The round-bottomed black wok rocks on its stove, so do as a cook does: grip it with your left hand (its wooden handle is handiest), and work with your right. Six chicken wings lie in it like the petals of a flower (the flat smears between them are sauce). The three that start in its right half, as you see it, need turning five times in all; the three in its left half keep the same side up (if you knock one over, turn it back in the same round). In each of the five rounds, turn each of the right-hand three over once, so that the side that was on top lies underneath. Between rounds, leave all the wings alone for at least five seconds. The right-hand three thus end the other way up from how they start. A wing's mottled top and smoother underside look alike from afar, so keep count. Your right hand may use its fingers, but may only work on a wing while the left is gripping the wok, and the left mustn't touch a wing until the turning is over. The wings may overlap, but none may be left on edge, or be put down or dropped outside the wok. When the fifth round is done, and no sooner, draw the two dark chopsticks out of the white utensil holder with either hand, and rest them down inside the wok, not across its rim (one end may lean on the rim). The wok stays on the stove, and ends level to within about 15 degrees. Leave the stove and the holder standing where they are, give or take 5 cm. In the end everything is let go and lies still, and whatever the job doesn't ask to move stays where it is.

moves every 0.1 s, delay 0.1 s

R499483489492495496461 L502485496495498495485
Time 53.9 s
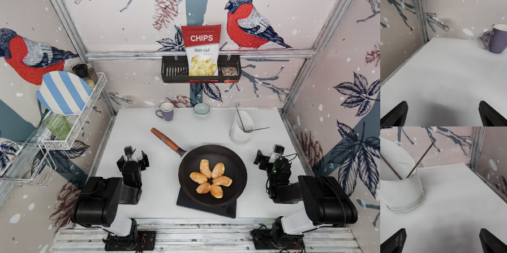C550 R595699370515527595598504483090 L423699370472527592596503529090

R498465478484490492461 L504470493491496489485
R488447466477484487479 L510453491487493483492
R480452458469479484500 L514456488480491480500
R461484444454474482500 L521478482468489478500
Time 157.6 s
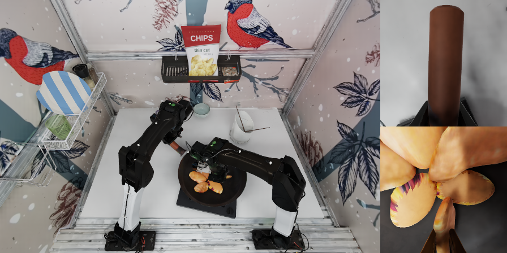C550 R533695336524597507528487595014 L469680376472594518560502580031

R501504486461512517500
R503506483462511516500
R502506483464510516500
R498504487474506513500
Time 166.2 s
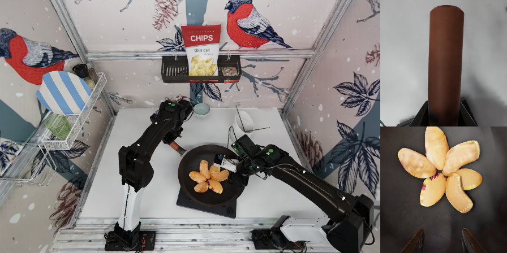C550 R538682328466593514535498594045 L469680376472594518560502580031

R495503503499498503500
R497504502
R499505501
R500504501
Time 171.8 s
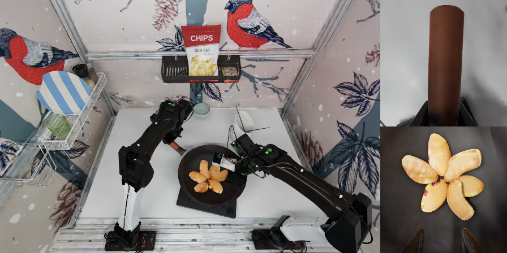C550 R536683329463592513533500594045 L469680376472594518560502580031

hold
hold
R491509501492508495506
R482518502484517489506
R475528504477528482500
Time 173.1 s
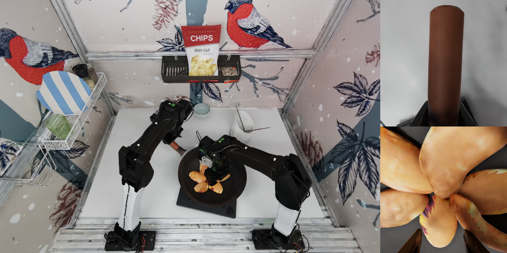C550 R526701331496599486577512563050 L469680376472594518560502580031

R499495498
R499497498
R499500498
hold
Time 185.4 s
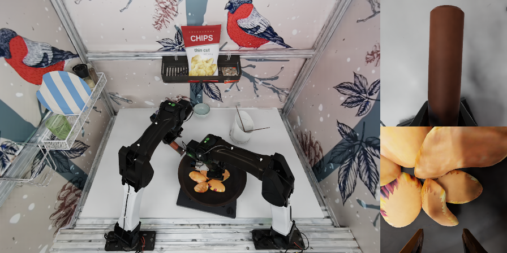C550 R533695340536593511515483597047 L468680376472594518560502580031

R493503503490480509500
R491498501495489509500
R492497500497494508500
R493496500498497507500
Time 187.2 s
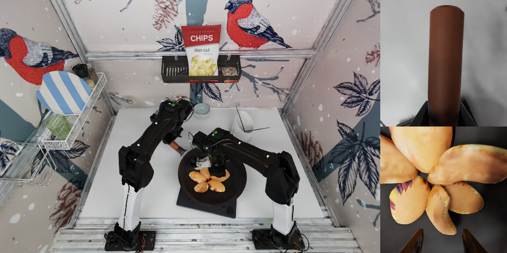C550 R530694339518598499513499599047 L468680376472594518560502580031

R491517469483541510500
R494515479487530507500
R493509489493519505500
R493503494497510503500
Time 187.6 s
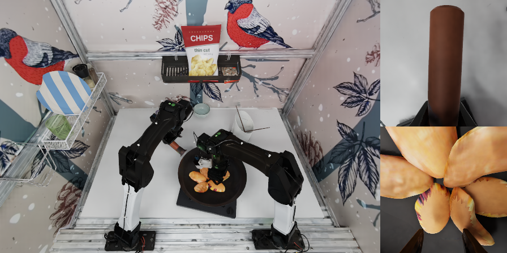C550 R529698332507598481544514588047 L468680376472594518560502580031

R495502495498506502500
R498502496498504501500
R499502496
R500502497
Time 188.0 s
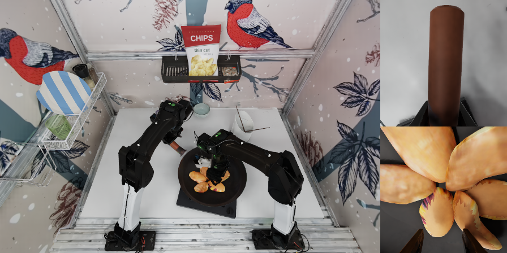C550 R527698331503598479549516586047 L468680376472594518560502580031

R500501498
hold
hold
hold
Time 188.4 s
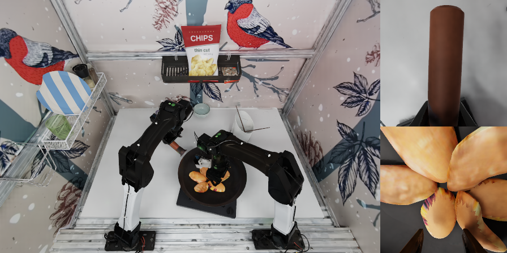C550 R527698331503598478551517584047 L468680376472594518560502580031

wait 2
R493502494509501498500
R485504489518502496500
R486504491517502496500
R489504499513502498500
R496505509508503499500
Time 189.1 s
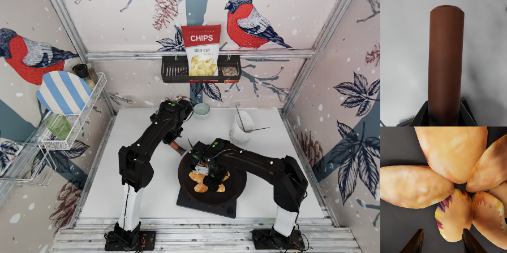C550 R524699325504599488550508586047 L468680376472594518560502580031

R502507510506503498500
R503510507504502499500
R503514505503501499500
R503515504503501499500
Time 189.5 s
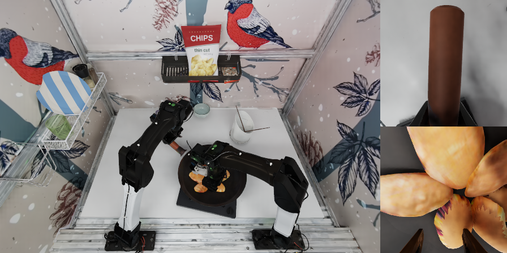C550 R524701325505599491552505586047 L468680376472594518560502580031

R502513505503501500500
R501511505503501500500
R501513504
R501512504
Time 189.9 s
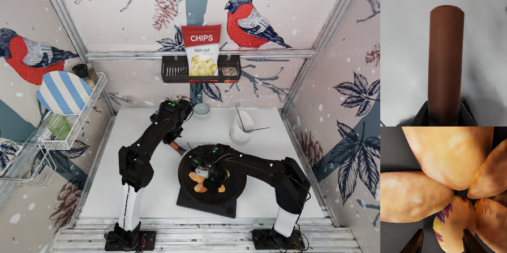C550 R524704325503600492552505585047 L468680376472594518560502580031

R501512504
R502511504
R502511504501500497500
R502511503501500497500
R502511503501500497500
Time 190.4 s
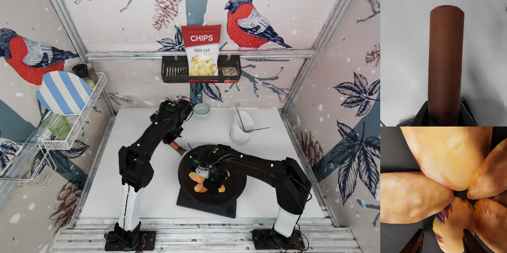C550 R524704325503600493552505585047 L468680376472594518560502580031

R503510503501500497500
R502510502
R502509501
R502509501
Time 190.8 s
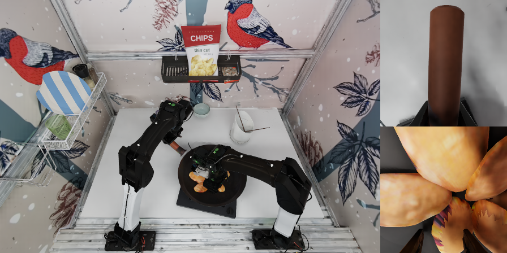C550 R524704326503600494552503585047 L468680376472594518560502580031

R502509501
R502509501
R502509501
R502508501
R502508501
R502509500
R502508500
R502509500
R502507501506500493500
R501506502512499489500
R502506502511499489494
R501505502508500493494
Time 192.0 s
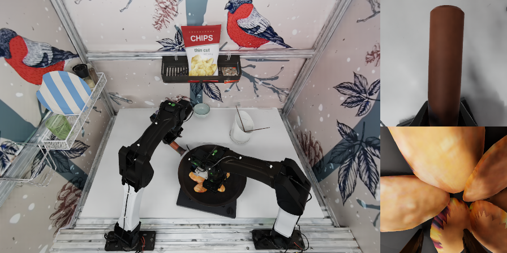C550 R524705326508600501552495585046 L468680376472594518560502580031

R502505503503501496488
R501504501501500497488
R500504499500500498488
R500504498499500498488
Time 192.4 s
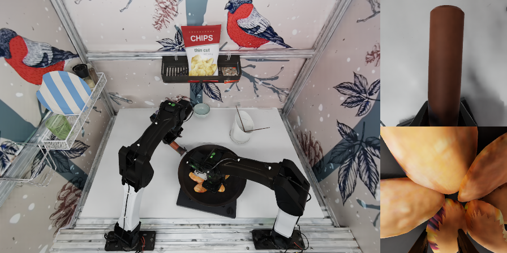C550 R525705327511599506552489585032 L468680376472594518560502580031

R500505498499500498488
R501506498499500497488
R502507498498501497488
R503507498498501497488
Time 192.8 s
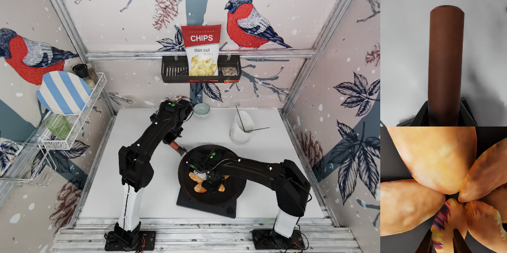C550 R524704327510599507551489585023 L468680376472594518560502580031

R503508497498501497489
R503509496497501496489
R504510496497501496490
R504510496497501496490
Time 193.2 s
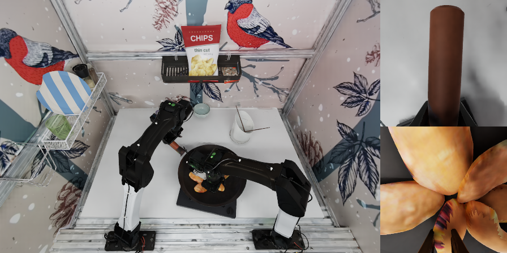C550 R523703328509599508551488585018 L468680376472594518560502580031

R505511495497501496494
R505510495497501496494
R505511496497501496494
R505511495497501496504
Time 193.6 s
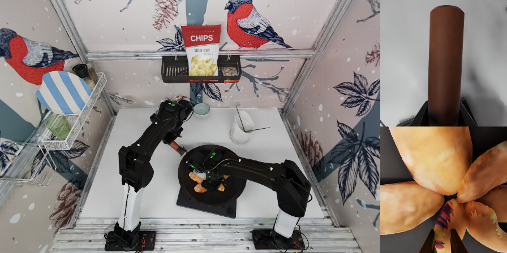C550 R523703328509599509551488585017 L468680376472594518560502580031

R504509495497501496500
R504508496496501496500
R504503497496501496500
R502497498497501496500
R501490500497501496500
R501484500496501496500
R502487499497501496504
R502490499497501497504
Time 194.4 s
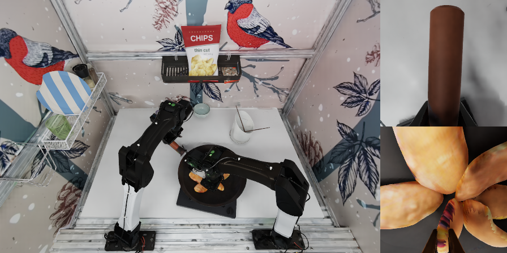C550 R523701328510599508551488585011 L468680376472594518560502580031

R502494499498500497504
R502496499498500498504
R501497500498500498504
R501497500498500498504
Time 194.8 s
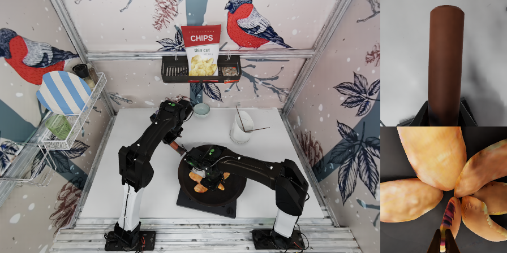C550 R523699328511599507551488585004 L468680376472594518560502580031

R501498500499500498504
hold
R501499500499500500504
hold
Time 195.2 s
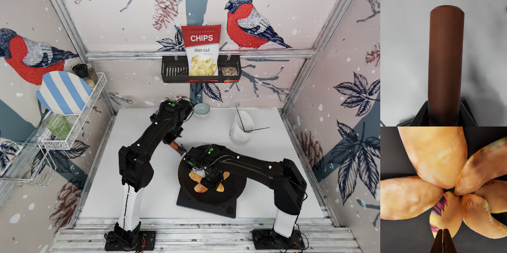C550 R523699328513599505551489585000 L468680376472594518560502580031

R498500502
R497500501
R500500500500500500500
hold
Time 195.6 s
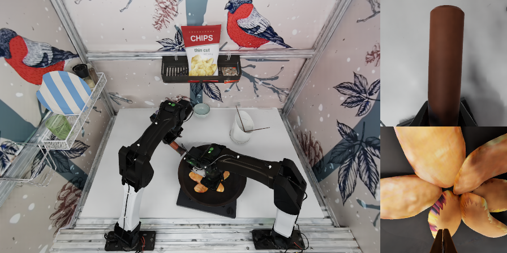C550 R524699328513599505551489585000 L468680376472594518560502580031

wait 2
R506498502500508496500
R511496503499516493500
R517497505500524489500
R524499505501529485500
R527502504502530483500
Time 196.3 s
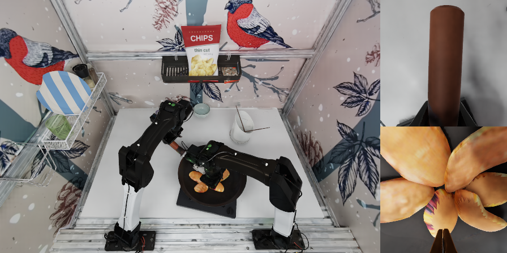C550 R525698329519598501562487577000 L468680376472594518560502580031

R527504503503530483500
R522504501503521487500
R517503500503513491500
R514506499503506495500
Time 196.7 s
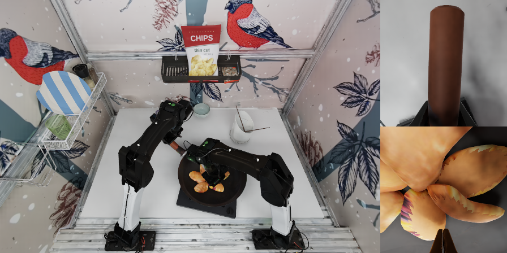C550 R530700331531595495577478559000 L468680376472594518560502580031

R515512498502503496500
R515514498502502496500
R511511500503501498500
R505505501503501501500
